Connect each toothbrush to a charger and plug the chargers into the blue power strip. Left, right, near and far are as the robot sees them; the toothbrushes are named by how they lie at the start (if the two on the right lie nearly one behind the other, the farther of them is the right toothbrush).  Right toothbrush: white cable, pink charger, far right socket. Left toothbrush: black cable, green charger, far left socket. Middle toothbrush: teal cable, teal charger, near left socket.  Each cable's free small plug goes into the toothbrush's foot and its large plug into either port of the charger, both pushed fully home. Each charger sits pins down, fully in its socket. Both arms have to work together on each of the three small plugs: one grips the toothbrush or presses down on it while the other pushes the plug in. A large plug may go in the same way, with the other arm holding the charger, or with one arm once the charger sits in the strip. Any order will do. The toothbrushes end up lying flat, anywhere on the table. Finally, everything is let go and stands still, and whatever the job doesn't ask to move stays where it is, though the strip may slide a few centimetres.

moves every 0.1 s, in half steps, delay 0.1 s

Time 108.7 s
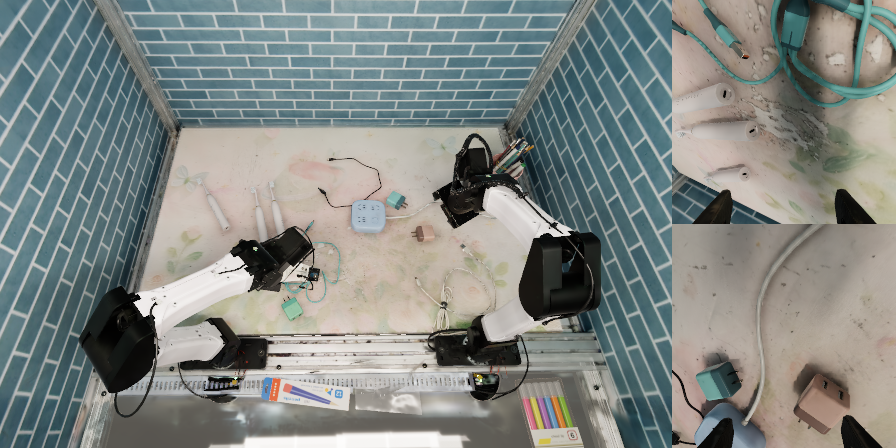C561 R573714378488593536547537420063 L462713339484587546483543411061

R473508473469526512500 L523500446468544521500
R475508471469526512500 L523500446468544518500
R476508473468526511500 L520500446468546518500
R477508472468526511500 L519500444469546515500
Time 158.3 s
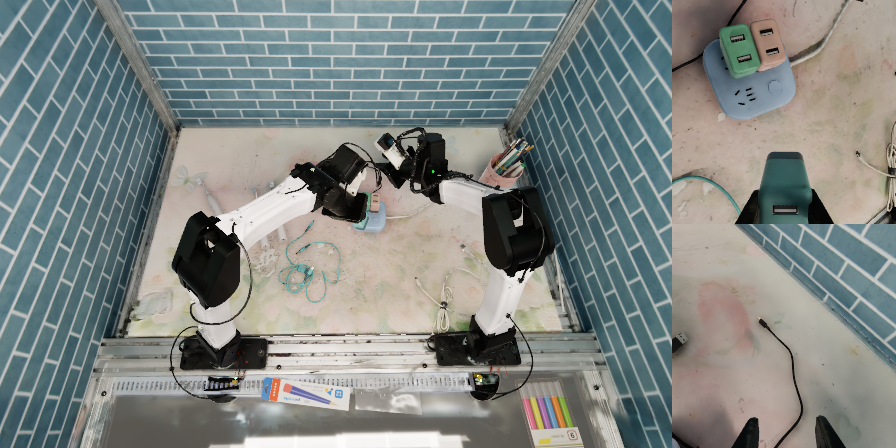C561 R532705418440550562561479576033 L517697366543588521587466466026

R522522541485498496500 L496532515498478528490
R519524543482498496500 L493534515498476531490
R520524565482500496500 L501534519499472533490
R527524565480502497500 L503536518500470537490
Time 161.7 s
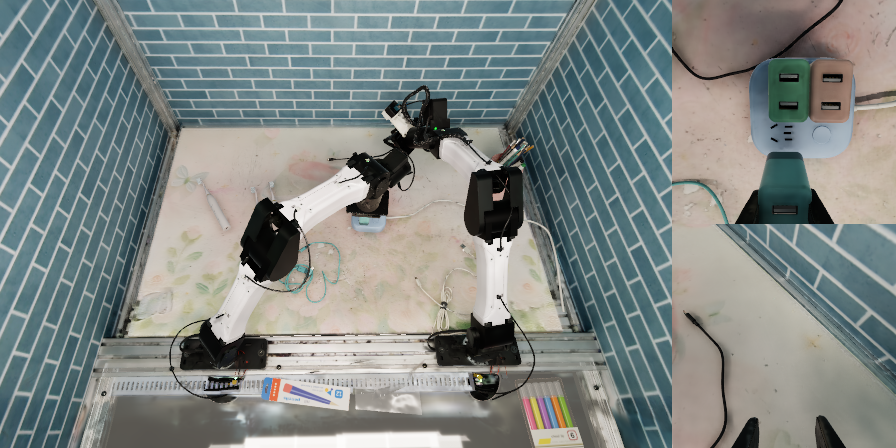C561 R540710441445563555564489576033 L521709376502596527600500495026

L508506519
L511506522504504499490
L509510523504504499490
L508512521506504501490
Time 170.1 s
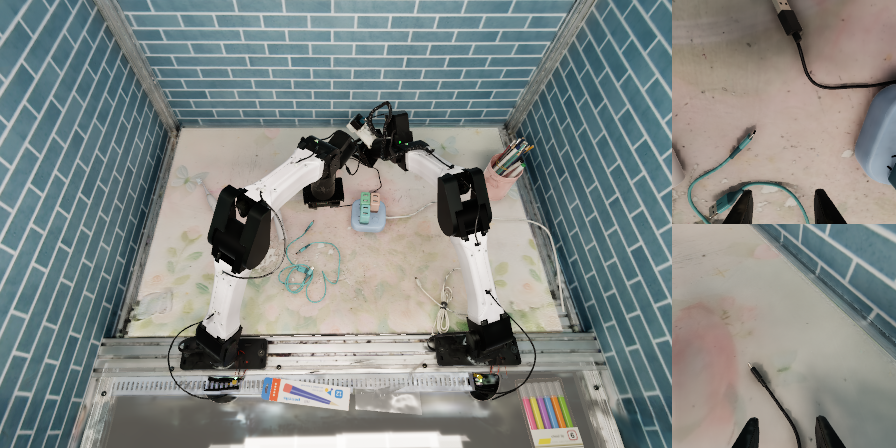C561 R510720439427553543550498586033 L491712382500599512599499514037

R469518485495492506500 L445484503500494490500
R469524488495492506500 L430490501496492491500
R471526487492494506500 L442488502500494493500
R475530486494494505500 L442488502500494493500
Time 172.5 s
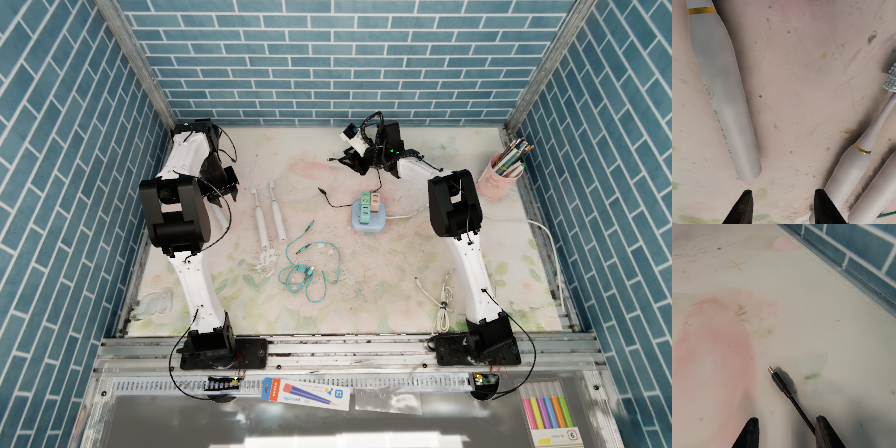C561 R505728437423552538546503589033 L424716387507599493588497548037

R501494502 L458506486483492497500
R501492502 L477504485486496498500
R500494503 L482508486487496499500
R500494503 L486512483487496499500
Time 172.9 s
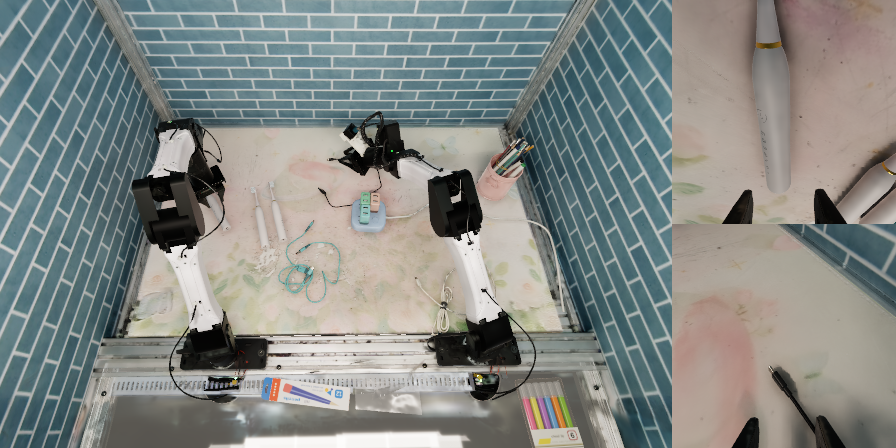C561 R505728437423552538546503589033 L416718388509599489585498553037

R500494503 L486512488490494500500
R500494503 L488516487490496500500
R500494503 L493516487493498500500
R500494503 L499518491
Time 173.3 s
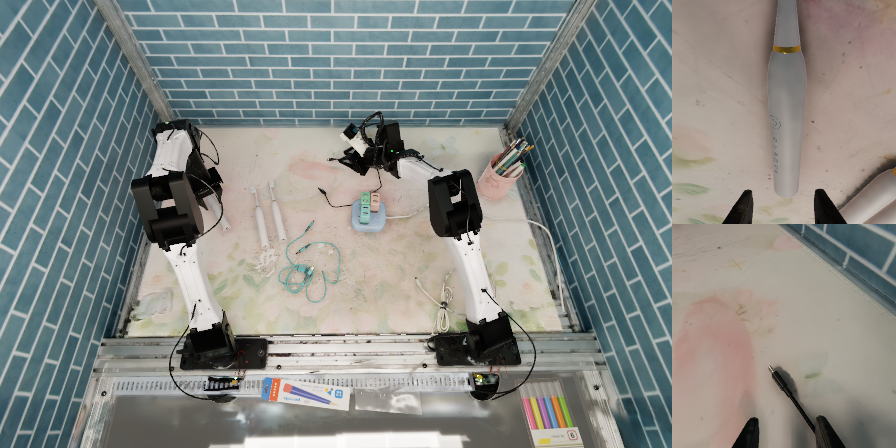C561 R505728437423552538546503589033 L414719387510598486584500554037

R500494503 L499520491
R500494503 L499526491
R500494503 L500526490
R500494503 L499522488494500502500
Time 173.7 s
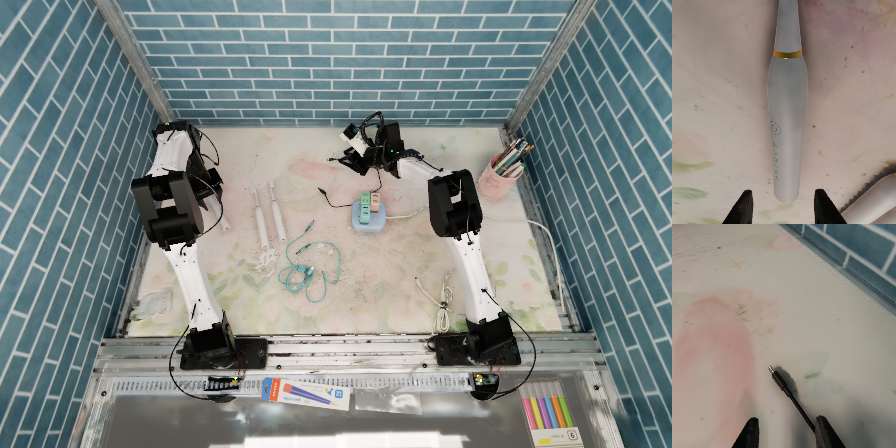C561 R505728437423552538546503589033 L414720387510599486584499555037

R500494503 L499516488
R500494503 L499514488
R500494503 L501514487
R498496501 L501512487493500500500
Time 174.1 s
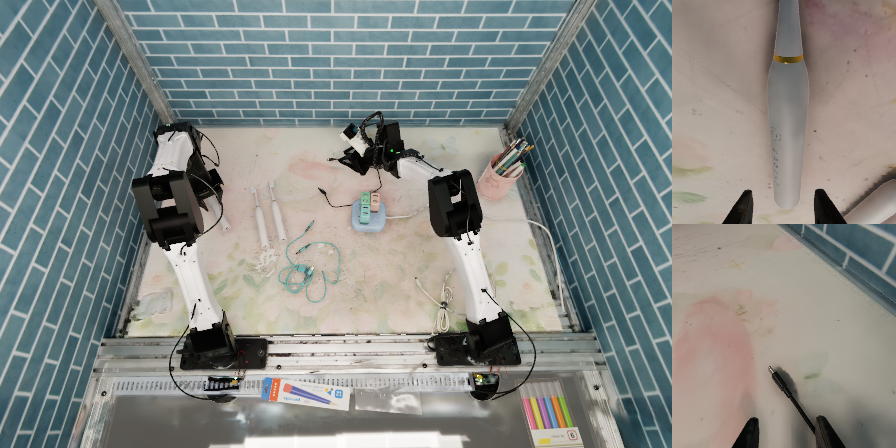C561 R505728437423552538546503589033 L414721387509599486584500554037

R500496500 L500510490
L501506494
L501502494
L502500496
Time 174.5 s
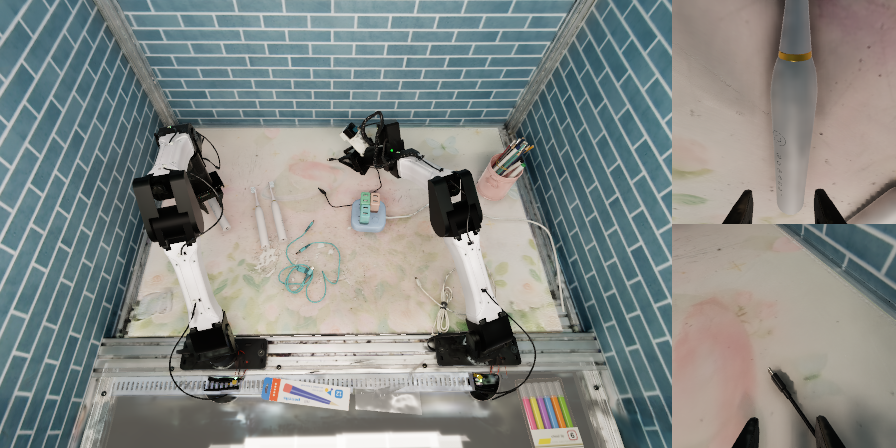C561 R505727437423552538546503589033 L414723386509598484584501554037

L502498496
L502498496
hold
hold
hold
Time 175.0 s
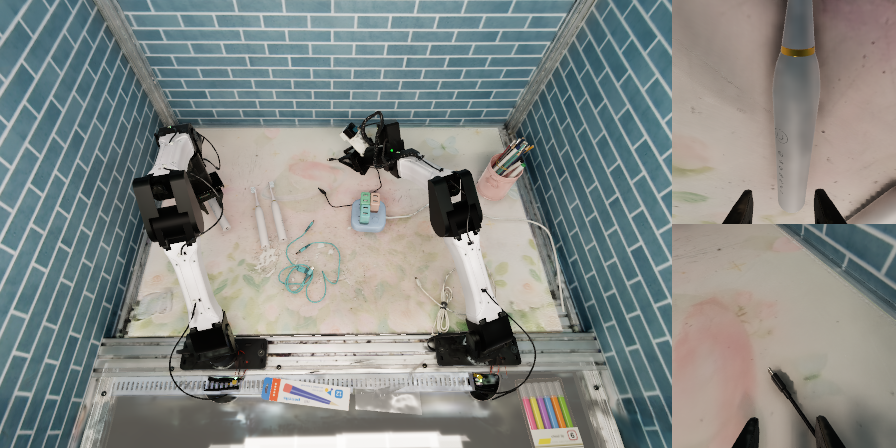C561 R505727437423552538546503589033 L414723386509598483584501554037

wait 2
R492502503 L508506501503500500500
R485506503501500502500 L514514502506500501500
R473514510502502503500 L517526500506500501500
R459522512504502505500 L515526507511500502500
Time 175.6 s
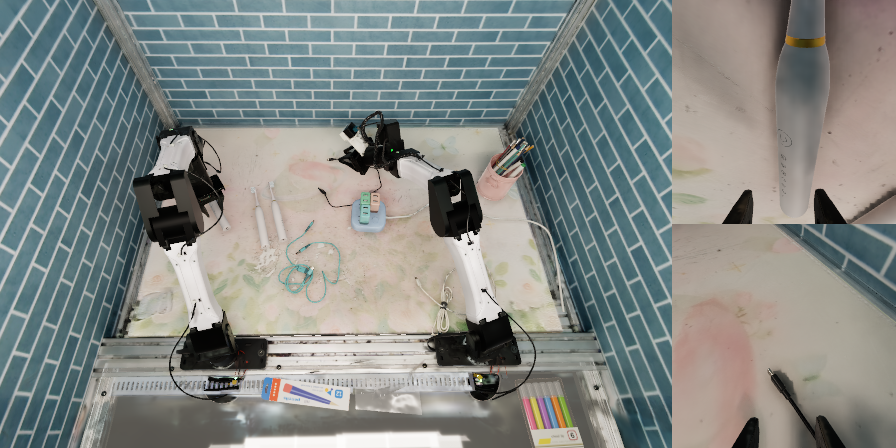C561 R505727437423551539546502589033 L415726384510598480584502554037

R458530510 L512514516514500502500
R464554508 L506508523515498504500
R475572506491502501500 L501502526517498503500
R483572507491502501500 L501504522514498502500
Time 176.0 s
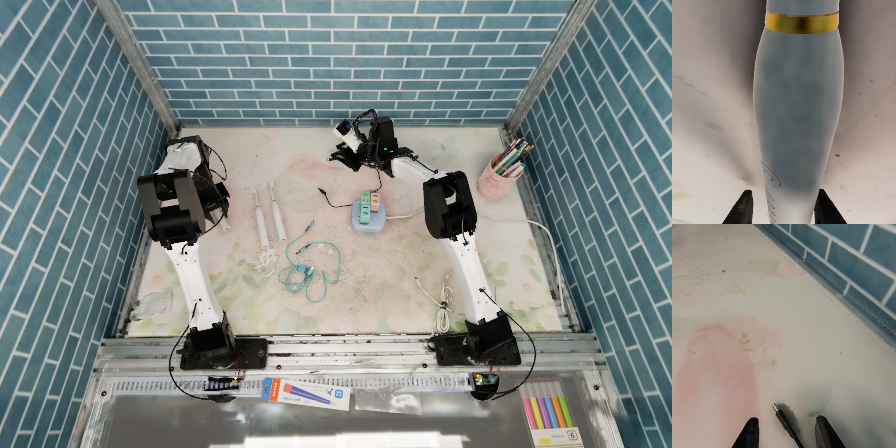C561 R499724439422547540545499589033 L416731383510598480584503554037

R487566507493502500500 L502498516511498502500
R488560504493502500500 L502496516511498502500
R487554502 L502496516511498502500
R489556498493502500500 L502496516511498502500
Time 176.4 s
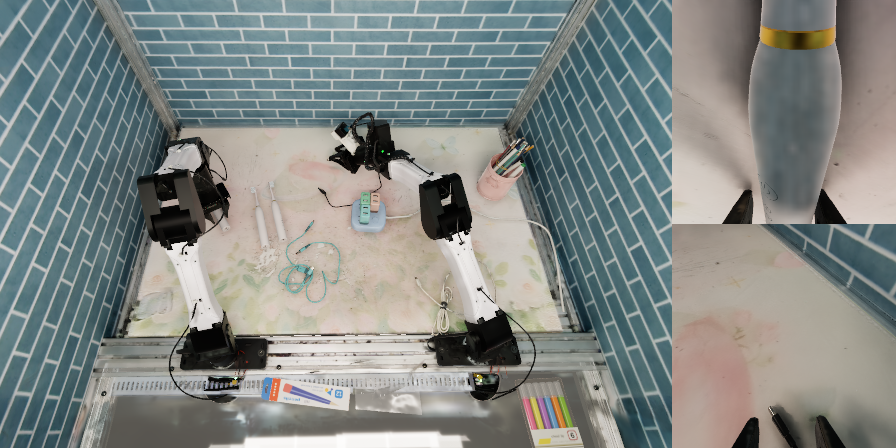C561 R498728440422548540546500589033 L416732383509598481584502554037

R494562495490502497500 L502496516511498502500
R496560495490502497500 L502494516510498500463
R496556495492502499500 L501494514508498501463
R496552495492502499500 L498494511506500501477
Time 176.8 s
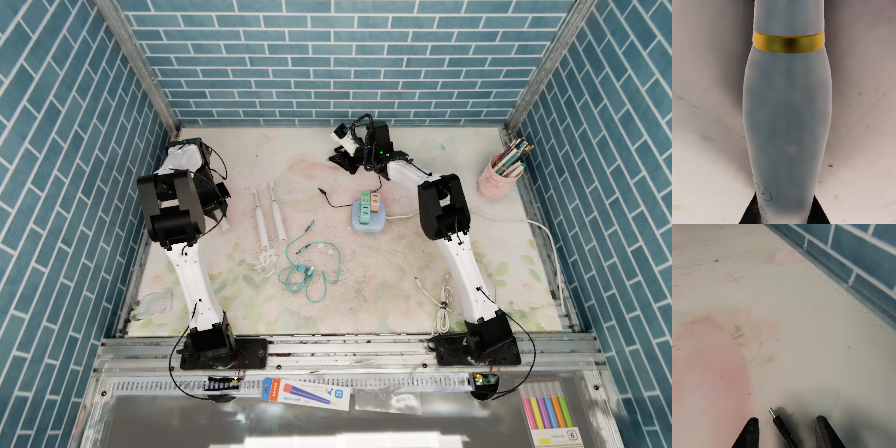C561 R497729440422548540546500589033 L417732384509598483584501554023

R495550496492502499500 L499494508504500502477
R495550496492502499500 L500494507504500502477
R495552496492502499500 L499494506
R496546495493502497500 L499494506
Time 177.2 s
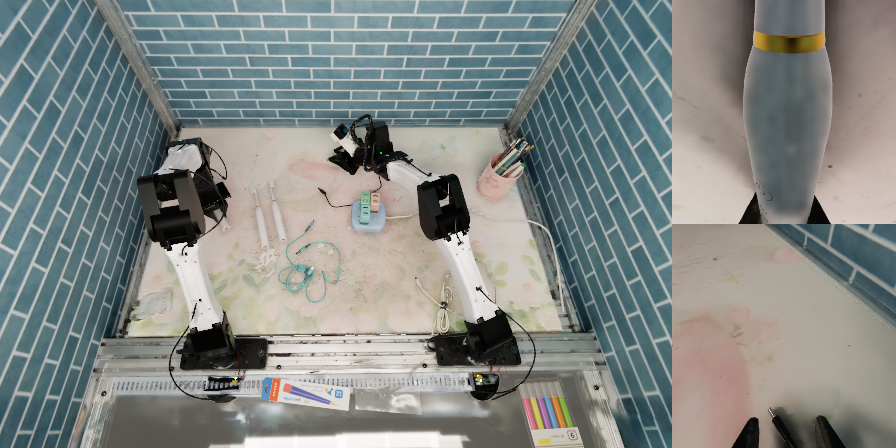C561 R497731440422548540546501589033 L417732384509598484584501555023

R498528497 L499496506
R499514498 L498496504
R500514497 L498496501
R500512497 L498496501
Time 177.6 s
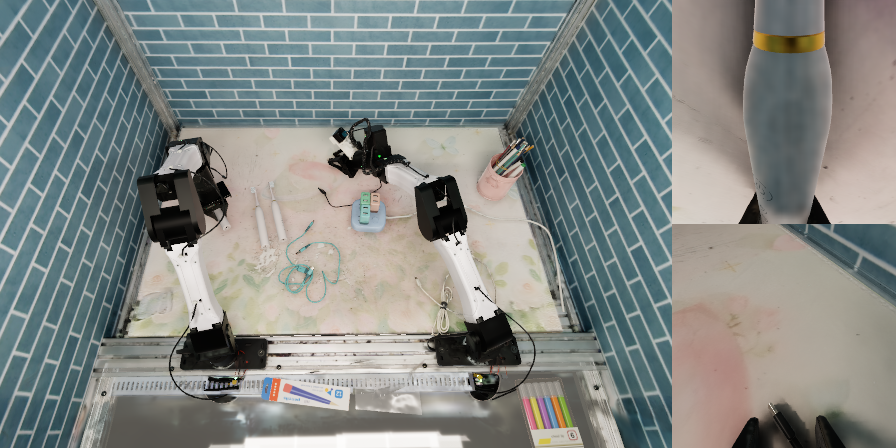C561 R496734440422549540547502588033 L417732385509598485584501555023

R502512496
R502512496
R502512496
R502512496
R502512496
R502512496
R502512496
R502512496497500500467
R501512494497500500467
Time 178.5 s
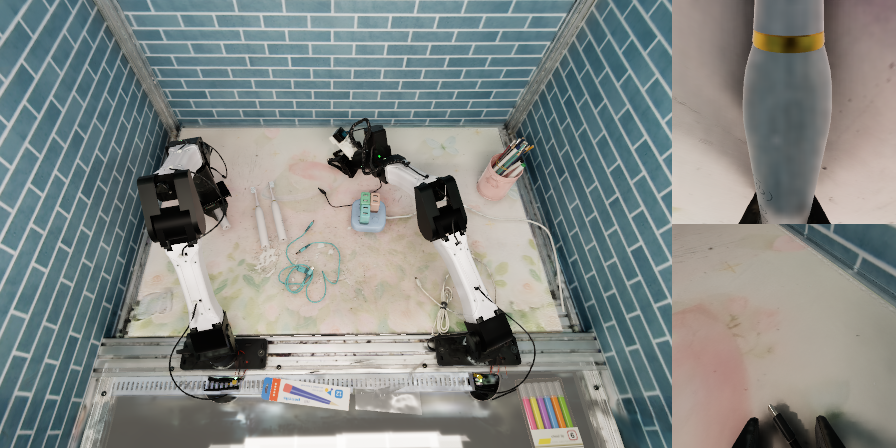C561 R496734440422549540547502588023 L417732385509599485584501555023

R504512495496500498488
R503512493
R503512493
R503512493
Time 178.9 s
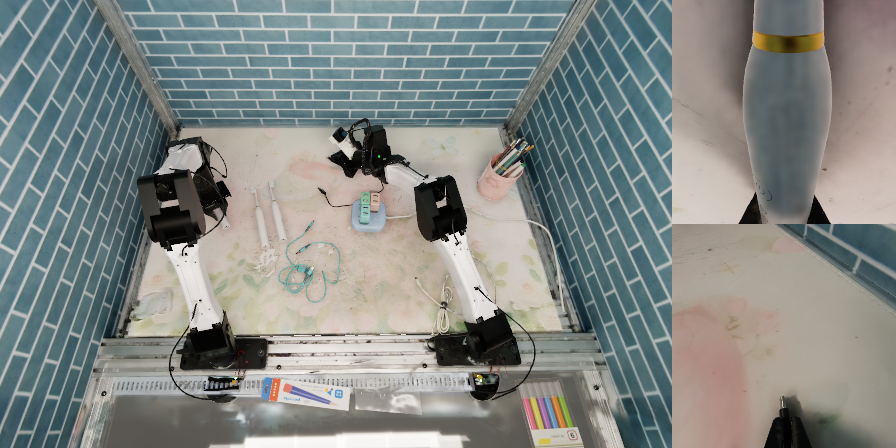C561 R496734441422548540547501588005 L416732385508599486584501555023

R503512493
R503512493
R504512495
R502510496
R502510496 L502500496
R502510496 L502500496
R502510496
R502508496
R502510496
R502510496
R502508496
R502508496
R502508496
R502508496
R502488496 L502482499
R502470496 L499462498
R509458491498500501496 L512454506506496498490
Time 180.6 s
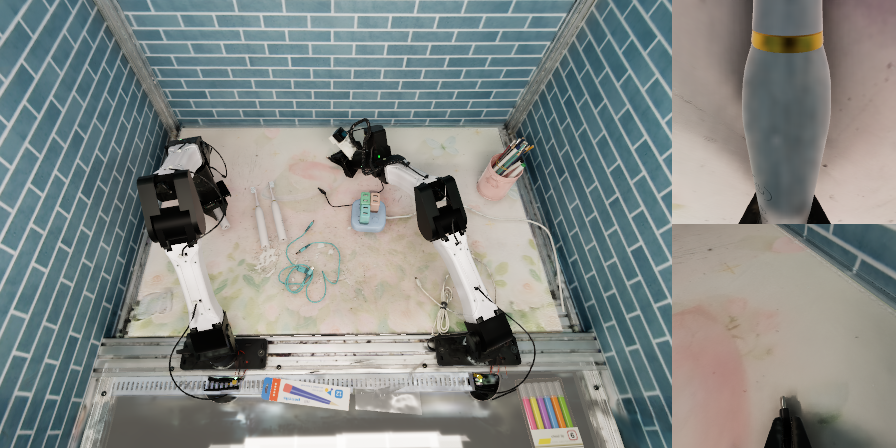C561 R496734441422548540547502588005 L416731385508599485584501555023

R515448489 L522454516512492496490
R519438482499498506496 L547462528518484494490
R519426479503496508496 L568472540521480492490
R513420481507494510496 L567484538519480492490
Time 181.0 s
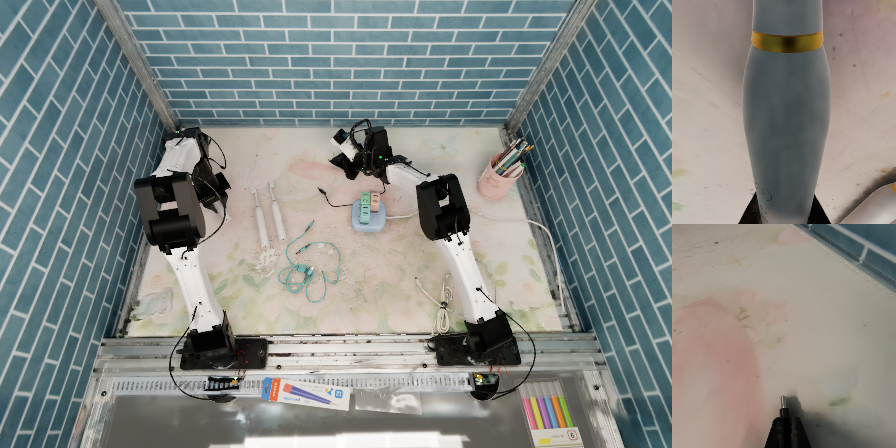C561 R498734437423551538547505588005 L420723387509599492582497557023

R511410485509494513496 L570490543519478489490
R512398489514494517496 L568490547519476489490
R511388487517494517496 L573486553522474489490
R506388501519496516496 L550490543517478493490
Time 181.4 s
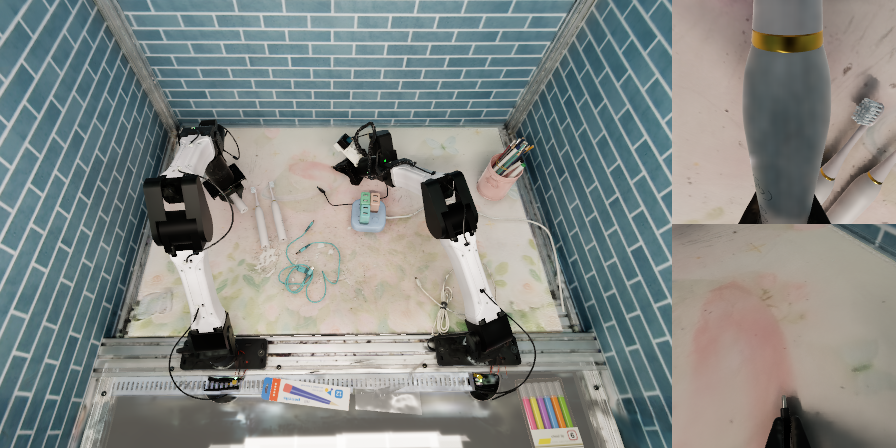C561 R501734430422553534545509589004 L431720392513599502577489563023

R504378505523496518496 L557486545519480492490
R504368505526496519496 L559482548520478490490
R507358500525496521496 L570478556523476488490
R502358513528496522496 L551482547520480490490
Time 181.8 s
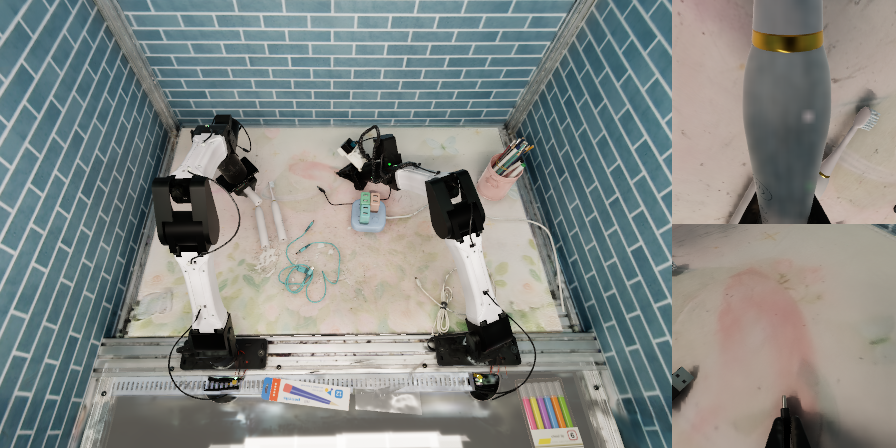C561 R503734424422554530544514589004 L440717397515598510571482568023

R495358528532498521496 L531488537514486492490
R491358539535498522496 L509496526509490496490
R489358540537498520496 L498498521508492497490
R488358541537498520496 L496498522509496499490
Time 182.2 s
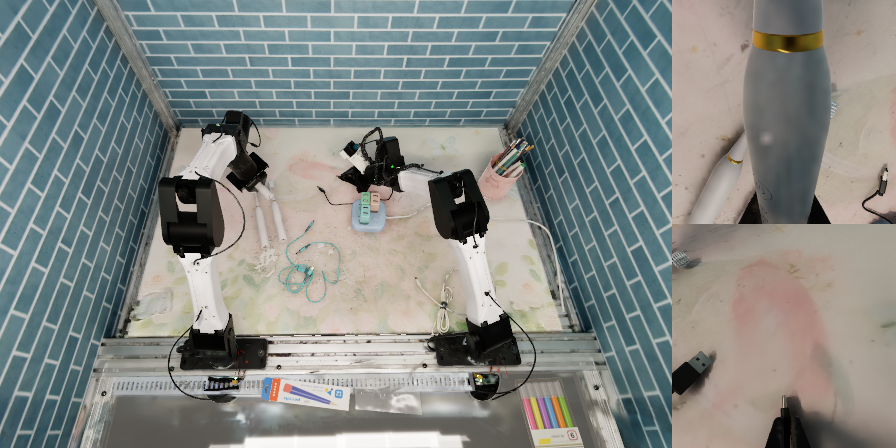C561 R504734421421555528543516589004 L447716399517597515567477570023

R489358543537500520496 L498498521507496500490
R490362541536500519497 L497498517506498498490
R489372540534500517497 L498500514
R494388522532498517497 L523490525509494496490
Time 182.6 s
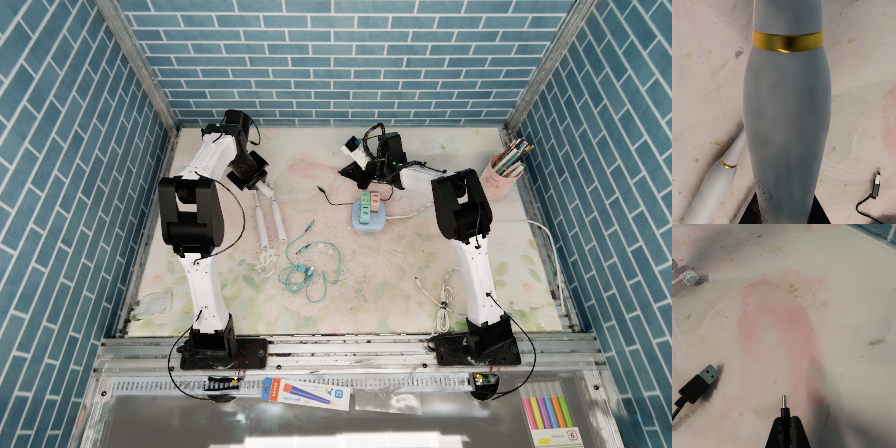C561 R504727423419551530543515589004 L447715401517597517566475571023

R501412504525496514497 L548482537514488492490
R508438487517496510497 L572478545517484490490
R508470487509498506497 L563484533514488492490
R508482484506498505497 L567482535514488492490
